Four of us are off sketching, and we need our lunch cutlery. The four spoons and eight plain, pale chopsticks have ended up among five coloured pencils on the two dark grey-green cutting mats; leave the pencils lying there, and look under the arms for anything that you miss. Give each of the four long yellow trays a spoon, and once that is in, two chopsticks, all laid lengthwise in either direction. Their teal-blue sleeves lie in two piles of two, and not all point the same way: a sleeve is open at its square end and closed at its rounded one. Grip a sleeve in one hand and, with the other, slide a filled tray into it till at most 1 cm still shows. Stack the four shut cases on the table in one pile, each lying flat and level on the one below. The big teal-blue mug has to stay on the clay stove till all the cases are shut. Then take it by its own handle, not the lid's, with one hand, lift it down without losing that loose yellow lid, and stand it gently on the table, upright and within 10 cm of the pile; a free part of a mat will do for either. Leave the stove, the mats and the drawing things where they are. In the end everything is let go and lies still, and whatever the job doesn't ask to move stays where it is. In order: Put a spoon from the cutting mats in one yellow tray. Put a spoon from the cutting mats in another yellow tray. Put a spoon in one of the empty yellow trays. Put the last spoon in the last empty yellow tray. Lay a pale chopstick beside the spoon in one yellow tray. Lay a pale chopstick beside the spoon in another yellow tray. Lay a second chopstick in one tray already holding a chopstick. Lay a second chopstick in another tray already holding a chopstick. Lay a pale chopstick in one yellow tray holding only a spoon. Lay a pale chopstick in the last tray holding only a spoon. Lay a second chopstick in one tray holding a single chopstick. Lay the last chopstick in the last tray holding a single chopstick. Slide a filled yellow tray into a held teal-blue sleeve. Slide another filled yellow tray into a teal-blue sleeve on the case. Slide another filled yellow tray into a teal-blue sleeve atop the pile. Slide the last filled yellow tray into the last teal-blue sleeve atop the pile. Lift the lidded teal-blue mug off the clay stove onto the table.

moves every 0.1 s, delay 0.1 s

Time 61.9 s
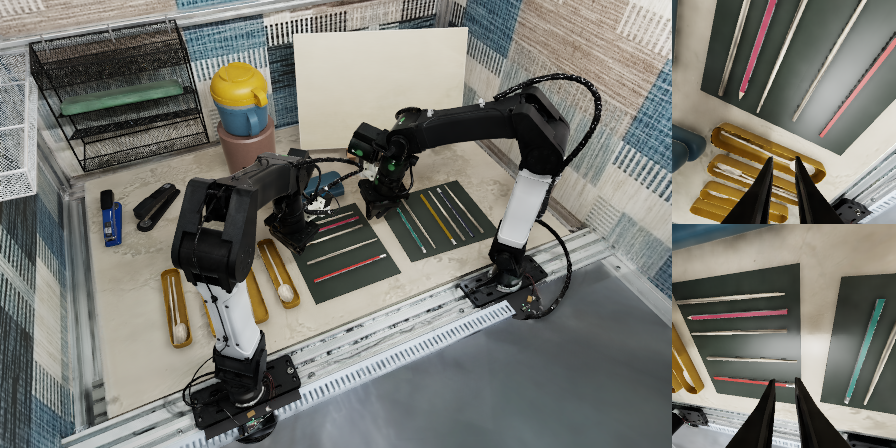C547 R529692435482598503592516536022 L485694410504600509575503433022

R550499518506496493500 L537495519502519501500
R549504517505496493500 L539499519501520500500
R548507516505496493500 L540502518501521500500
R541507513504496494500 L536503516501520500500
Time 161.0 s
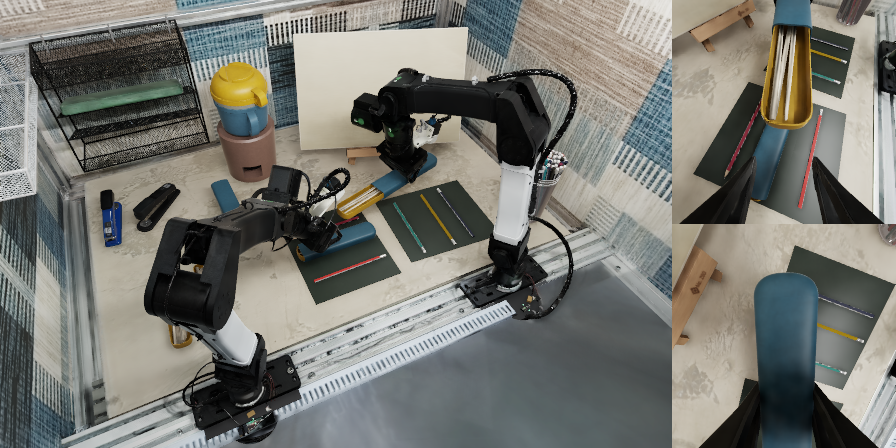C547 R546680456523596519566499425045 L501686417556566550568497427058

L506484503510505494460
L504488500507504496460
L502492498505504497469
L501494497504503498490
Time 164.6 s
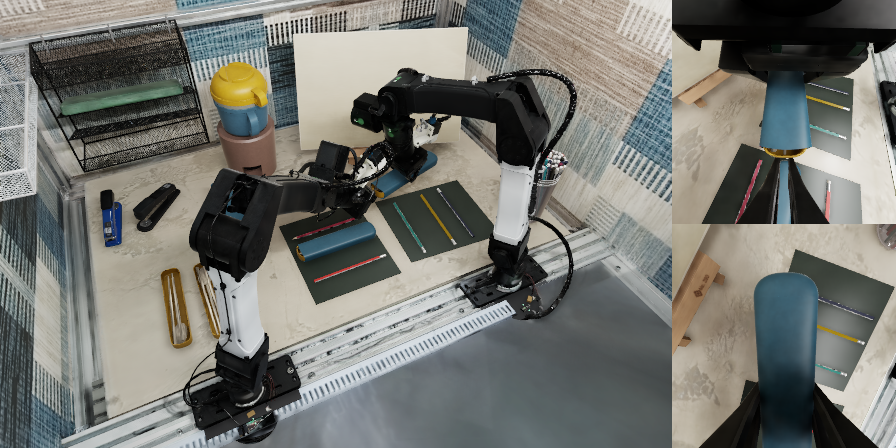C547 R546680456523595520566499425045 L526682439561560552565500424008

R499501498 L501498501
R499500498 L501498501
R499500498 L501498501
R499500498 L501498501
R499500498 L501498501
L501498501
L501498501
L501498501
L501498501
L501498501
L501498501
L501498501
R496500497500494501490 L489497491501499500500
R494500495500489501490 L478496482500498500500
R493500495500487501490 L473497478
R493499496502483500490 L466499472498492500540
R495497500504482499490 L460503471496488501540
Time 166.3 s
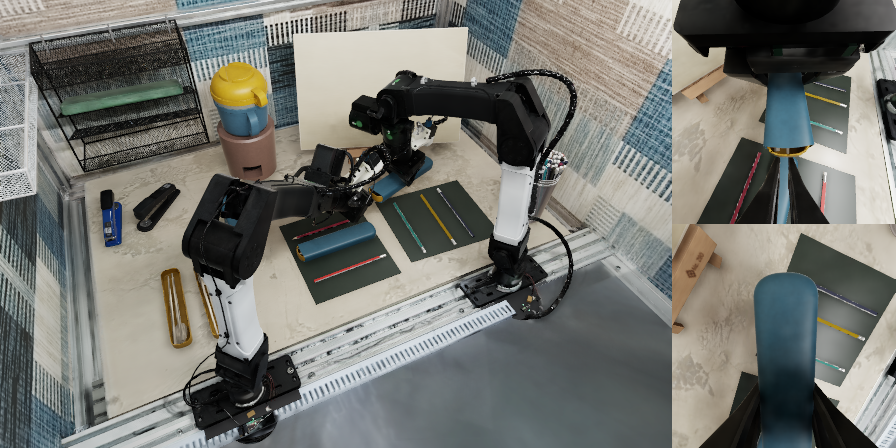C547 R543681453519597517573498431045 L522680435560558554567500425025

R497496504506481498490 L456511466492485502540
R497495506508481498490 L452516466489482503521
R497495507509480498490 L450520465487480503512
R498495508509481498490 L451524464486480504500
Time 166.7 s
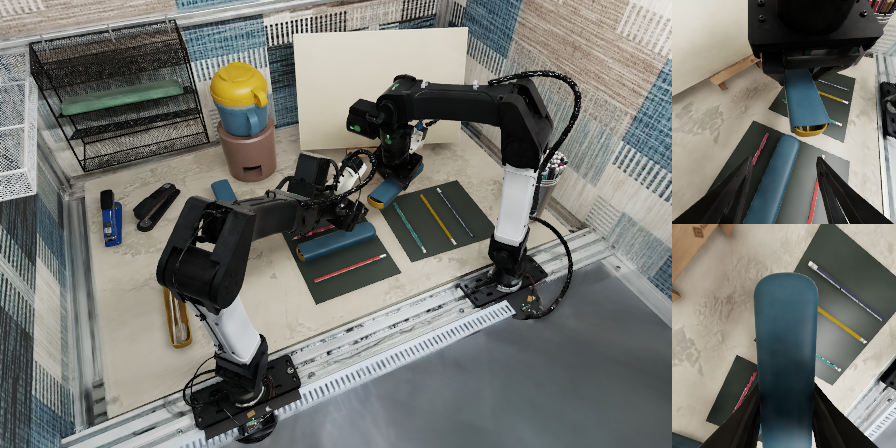C547 R540681449514597518584498446045 L512678428553558561576499435067

R497494509509481498490 L450527461485479504500
R497494510510480498490 L449528460485479504500
R496494509510481498490 L450529460484479504500
R496494509510480498490 L449530460484479504500
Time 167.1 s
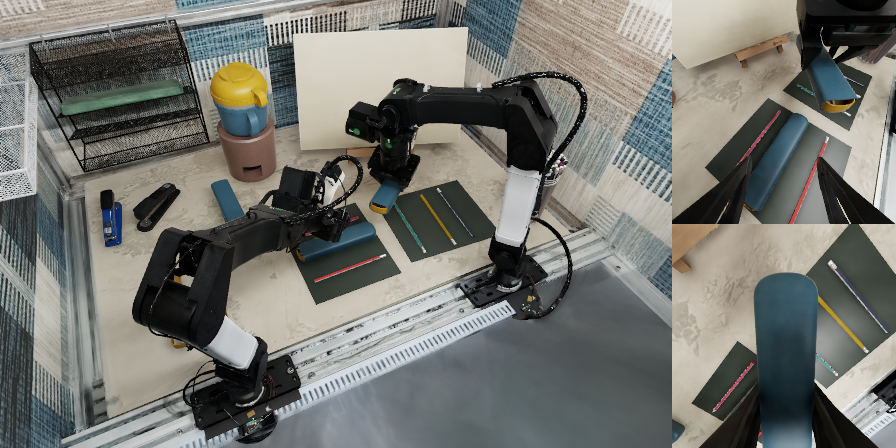C547 R538681447509597521593499462045 L501679420542562566586496449067

R495494510510481498490 L449531459483479505500
R496495510510481498490 L450533458483479505500
R495495510510481498490 L451533456483479505500
R495494509510481499490 L450535454482479504500
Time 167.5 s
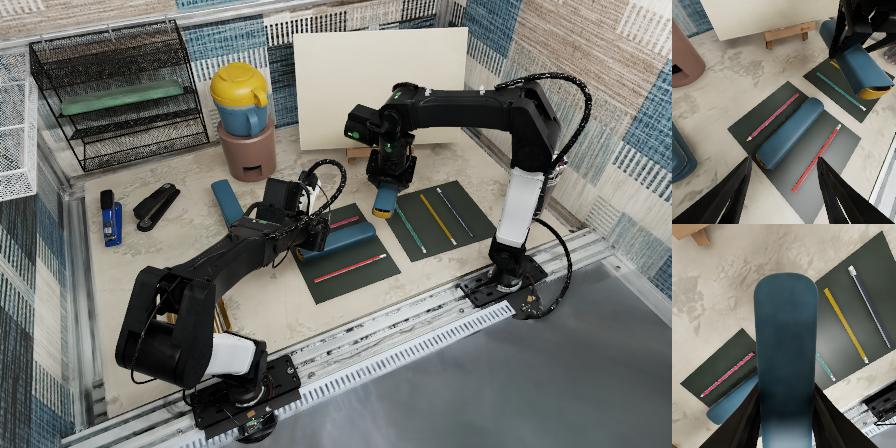C547 R535682446505597523598499480045 L490680412530566569594494465067

R495494510510481499490 L451535454482480504500
R494494509510481500490 L451535453482479504500
R493494509510481500490 L453536452482480504500
R493494509510481500490 L455536452482480504500
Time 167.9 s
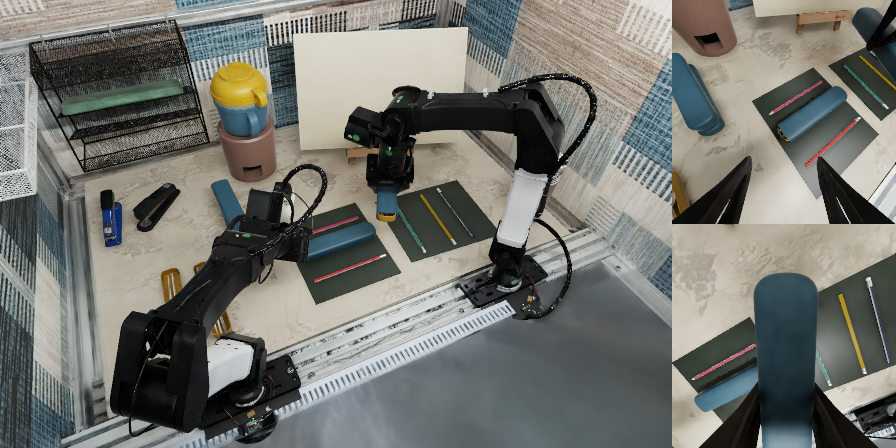C547 R533682444500597525600500499045 L477682405517570569598492484067

R492494509510481500490 L454536451481480504500
R491494509510480500490 L455536449481480503500
R492494509510482501490 L461536452481483503500
R490495509510479501490 L464536452481484502500
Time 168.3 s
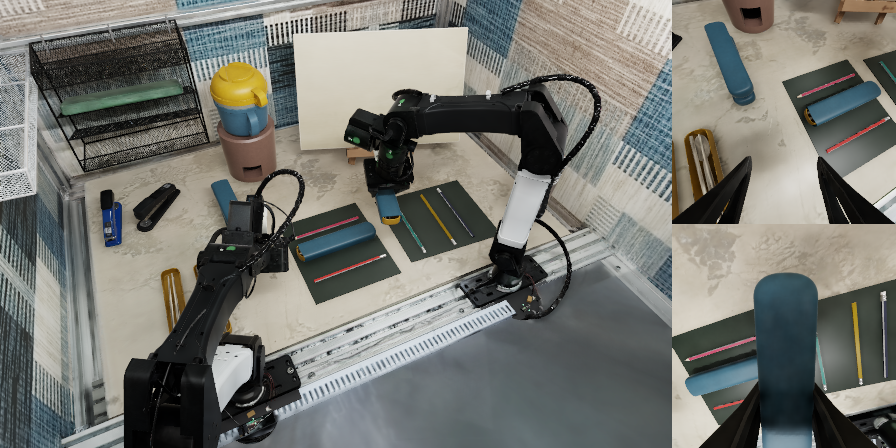C547 R531682442495597524598500518045 L465684397503575567600493504067

R489495508510477501490 L465536451481484502500
R487494507510474501490 L465536451482484501500
R486494506510473502490 L470534451482486501500
R485494506510473502490 L476535454483489500500
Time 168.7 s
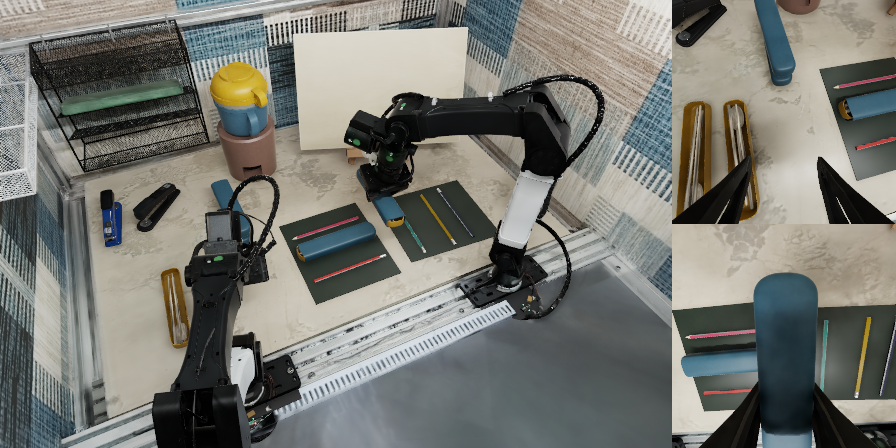C547 R528682440489597523591501541045 L452687389488578561597496524067

R485494506510472502490 L481535456483491499500
R484494505510472503490 L483537458484492498500
R484495505510472503490 L486536460485493497500
R484495505510472503490 L491541464486495497500
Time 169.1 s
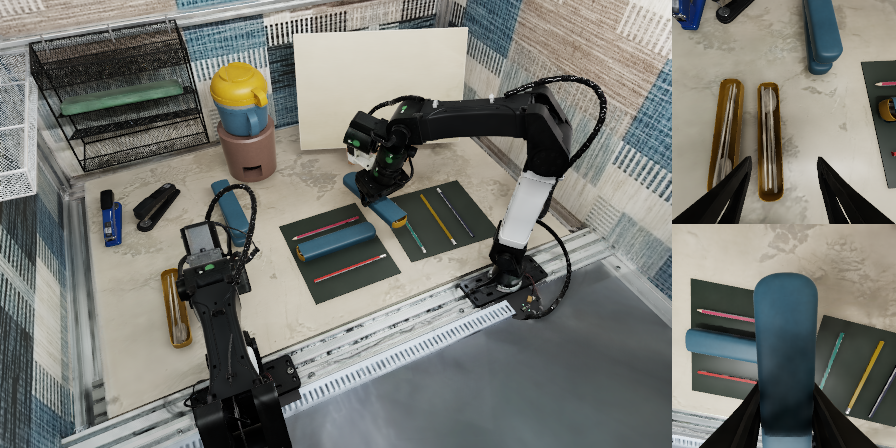C547 R524683437482597519576502565045 L442691381478582553592500538067

R483494505510472503490 L496545468488497496500
R482494505510472503490 L504539475490500496500
R482495504510472503490 L507527481493501496500
R482496504509472503490 L508517487495502497500
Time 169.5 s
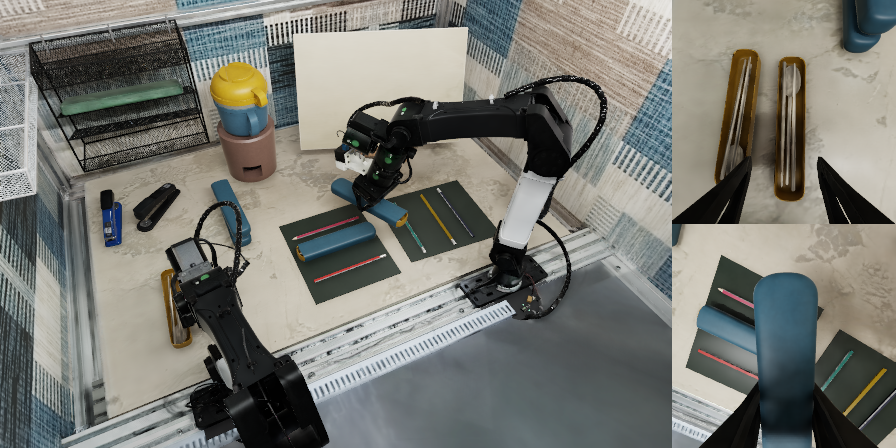C547 R521683434475596514556502583045 L439698376476585547590502543067

R481497504509472503490 L509516488495502496500
R480497505509472503490 L509517486494501496500
R479498505509472503490 L510518486494501495500
R477498505509472504490 L509516486494500496500
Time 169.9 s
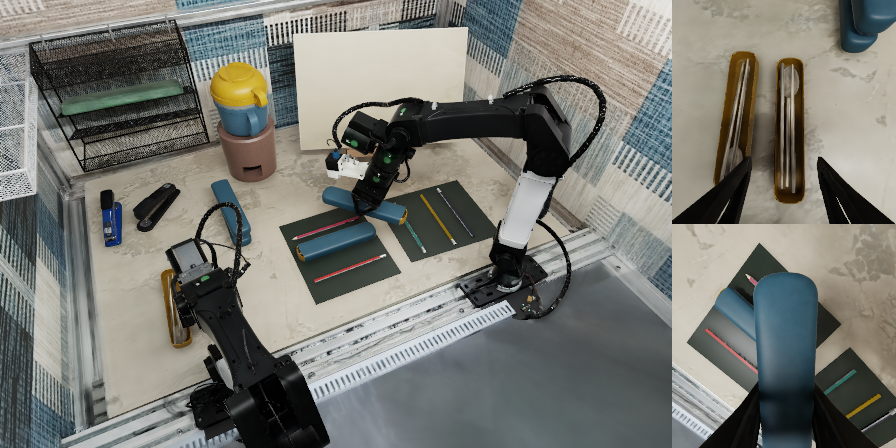C547 R518683431472596507531503595045 L440699376477585547591502541067

R476496505509472505490 L507511489495500497500
R475496504509471505490 L504506493497500498500
R475496504508471505490 L502503496
R476497504508471504490 L501502498
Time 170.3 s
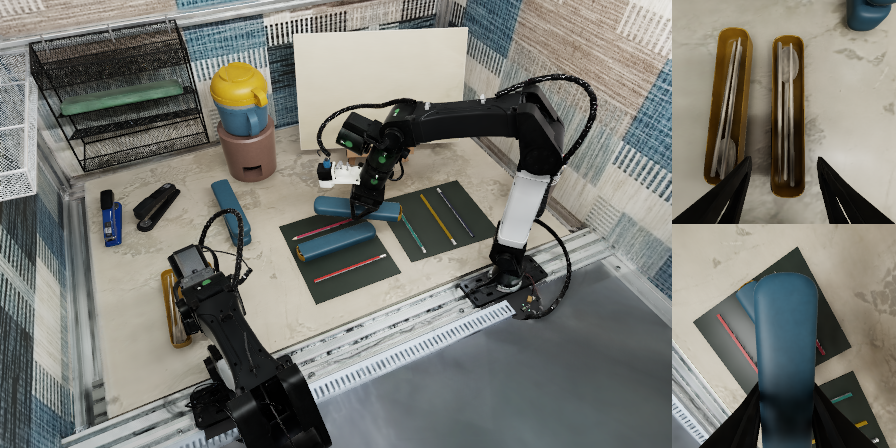C547 R515684429469595500507502600045 L442702374479587544591501541067

R478499503508471504490
R480503502508472503490
R481507501507471502490
R483513502506475502490
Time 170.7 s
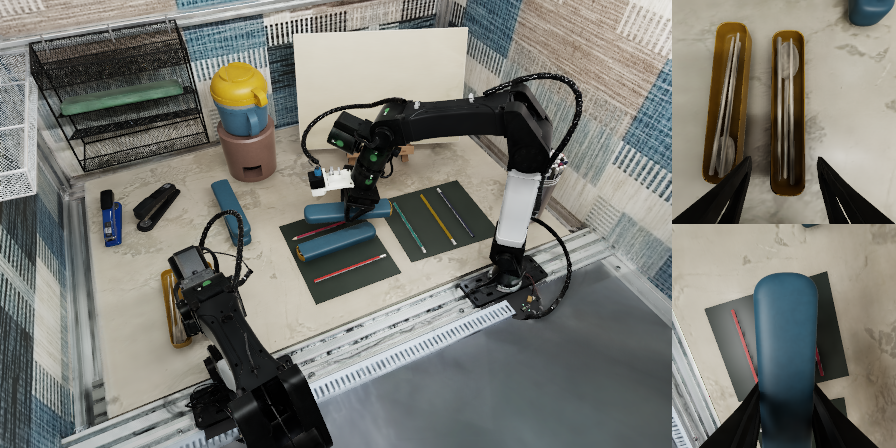C547 R509684426468594492476501597045 L442702373480588543591501541067

R486517504506480502490
R489517505506485503490
R490516507506490503490
R492517508506494503490
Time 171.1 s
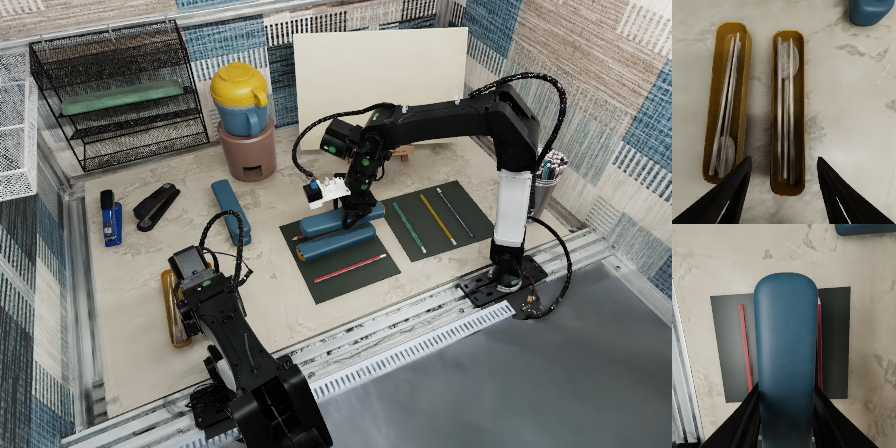C547 R507688425469594487460500592045 L442702373480588543591501541067

R494518508505497502490
R494517509505499501490
R494516509505499501490
R494516510505500501490
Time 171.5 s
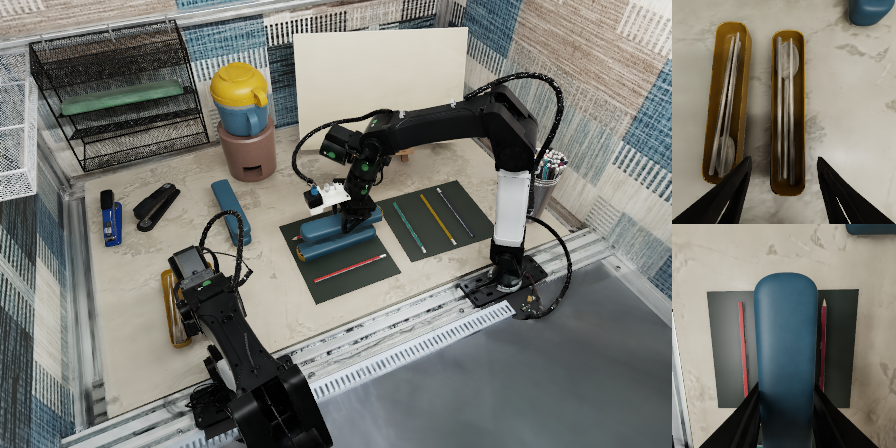C547 R507691425469594486458499591045 L442702373480588543591501541067

R495515509505500501490
R496512510505500501490
R495509510505500501490
R496508510505500501490
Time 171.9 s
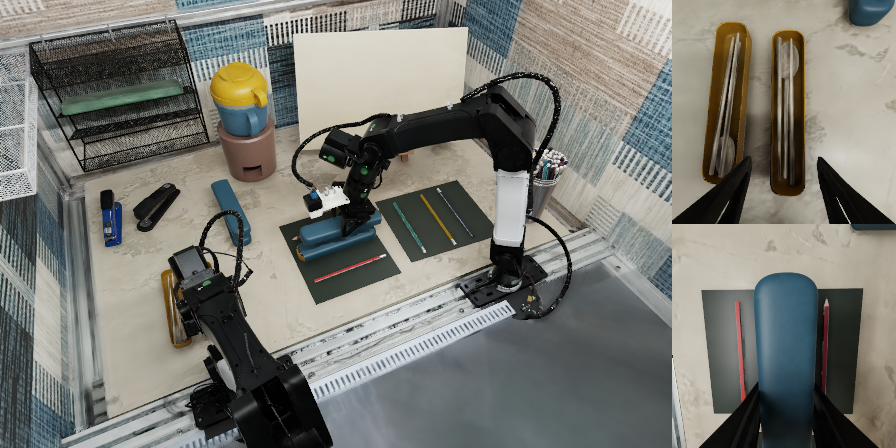C547 R507693425468594486458499591045 L442702373480588543591501541067

R496508509505500501490
R496508509505500501490
R498507509504500500490
R499504508504501500490
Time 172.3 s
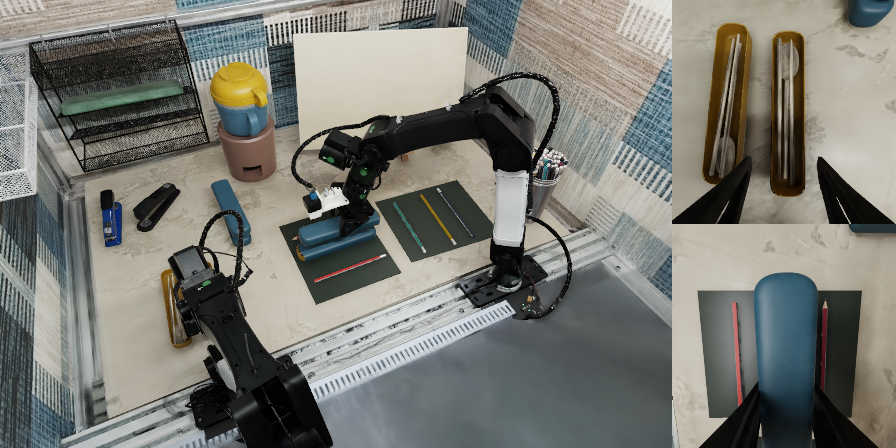C547 R506695425468594487457498590045 L442702373479588544591501541067

R500502507503501500490
R501500505
R501499503
R501499502
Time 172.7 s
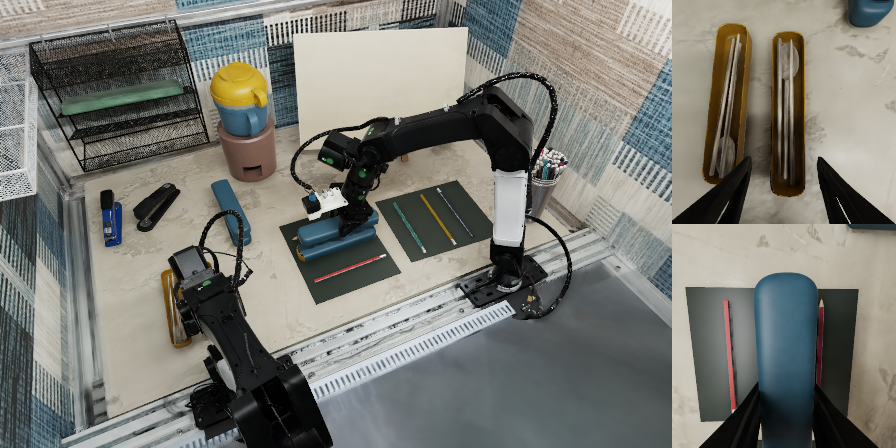C547 R505695427468594490457495590045 L442702373479588544591501541067

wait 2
R501505499499500498490
R501510498498500497490
R502514498498500496490
R502516498498500495490
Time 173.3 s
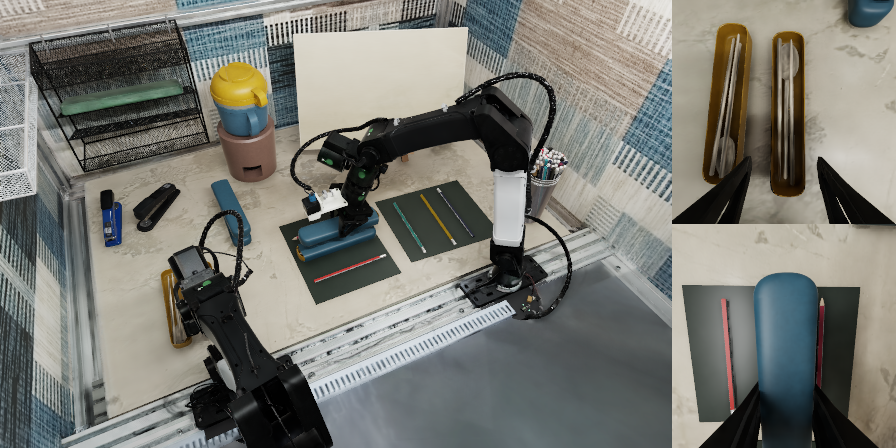C547 R506697427469595489457496590045 L442702373479588544591501541067

R502513499498500496490
R502511499498500497490
R501507500
R501504499
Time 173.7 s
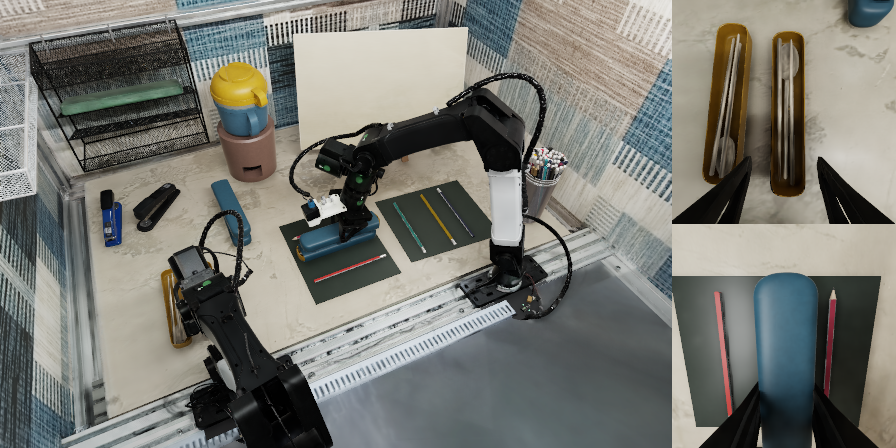C547 R506701426473595488457499590045 L442702373479588544591501541067

R500503499499500499523
R500503498499499499523
R500503498499499499520
R500503499
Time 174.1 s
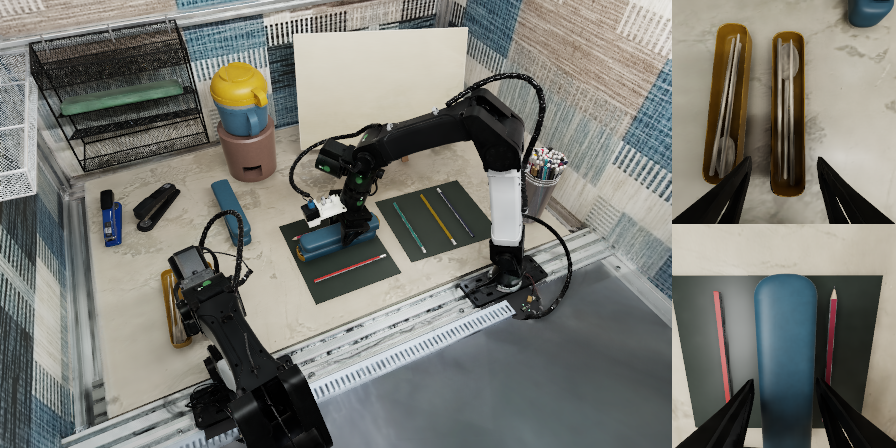C547 R506701426473595488457499590066 L442702373479588544591501541067

R500502499
hold
R500482499
R500465499
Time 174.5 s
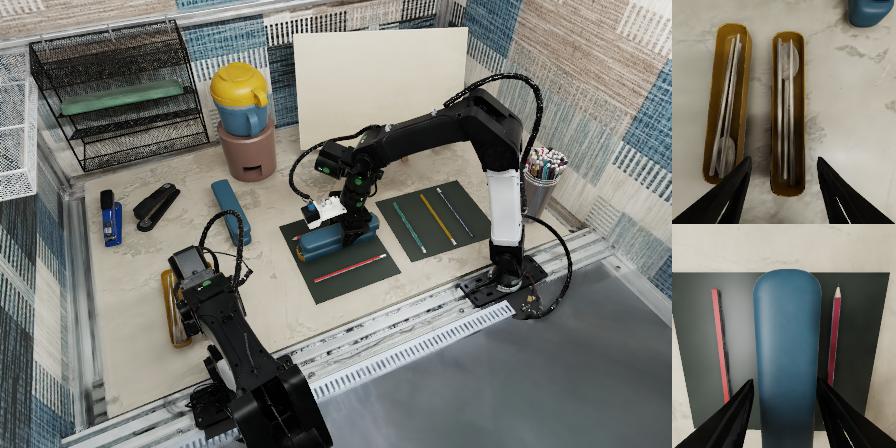C547 R506702426473596488456499590066 L442702373479588544591501541067

R494450500500503502500
R492443500501506504500
R487452500501513508500
R482462500502519511500
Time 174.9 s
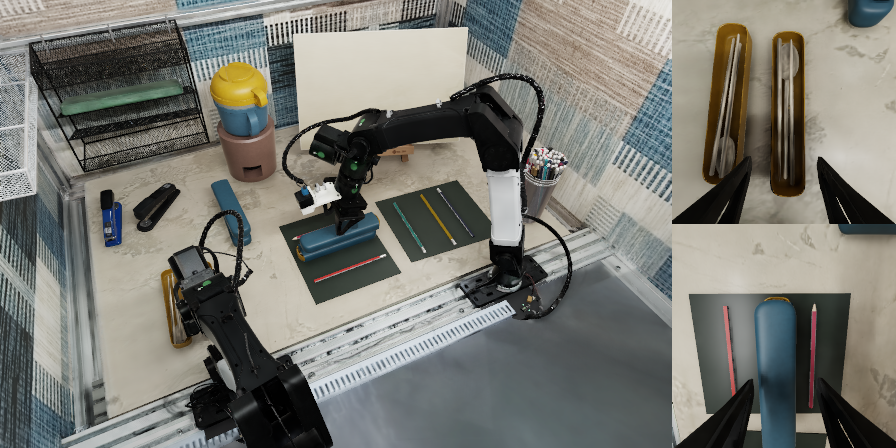C547 R502689428469595489460497592066 L442702373479588544591501541067

R477474501502522513500
R470480503503524515500
R466483506504526517500
R465483508504527518500
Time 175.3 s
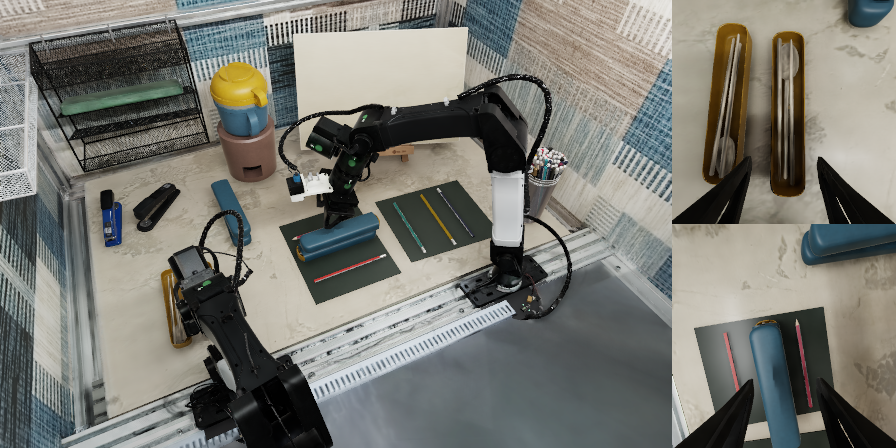C547 R495686428460592497478493597066 L442702373479588544591501541067

R463483509505528519500
R461482510505528520500
R461485511505529520500
R461488511505529520500
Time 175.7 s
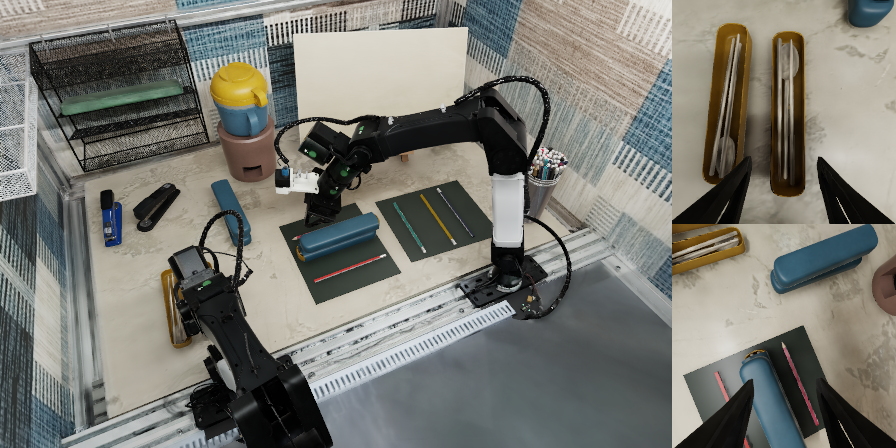C547 R485683428448584512502488599066 L442702373479588544591501541067

R462493512504529519500
R463496513504529519500
R463494513504529519500
R462490514504529521500
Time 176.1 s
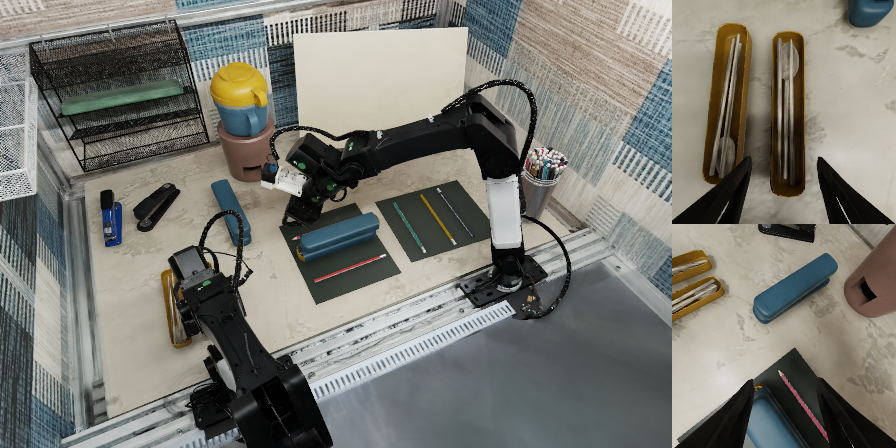C547 R475686430442577528527486595066 L442702373479588544591501541067

R460484514505529522500
R459479514506529524500
R459476514506530524500
R461477513505530524500
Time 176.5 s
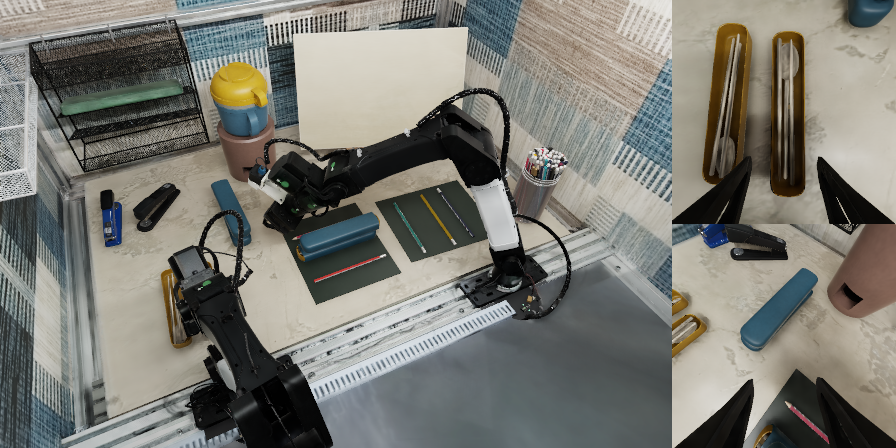C547 R465687432441567544549487586066 L442702373479588544591501541067

R463479513505530524500
R466481513505530523500
R469483513505530522500
R470485512505529522500
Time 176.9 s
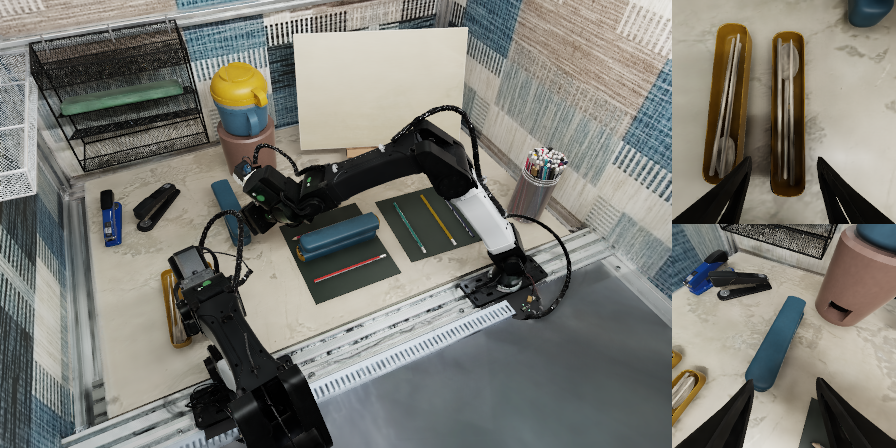C547 R452686434443555561570494571066 L442702373479588544591501541067

R476491511505527519500
R484498509505524515500
R492501507504520510500
R498503505504515506500
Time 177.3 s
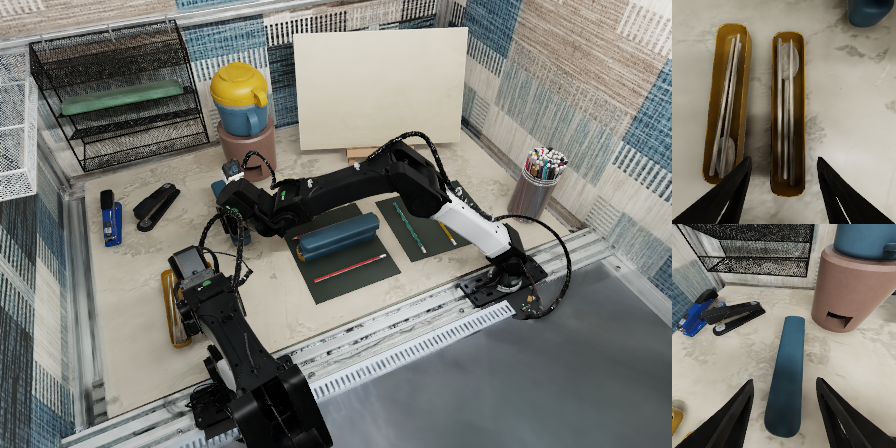C547 R443687436450546573583502556066 L442702373479588544591501541067

R501502503503512504500
R502501502503509503500
R501501501503508503500
R500503500503506503500
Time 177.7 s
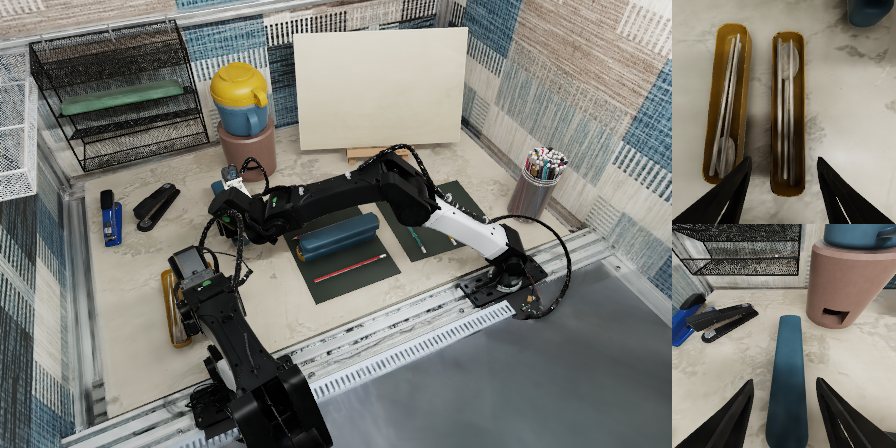C547 R443689437454545577587502550066 L442702373479588544591501541067

R500503500503506503500
R499503499503506503500
R499500499503505503500
R500496498503505503500
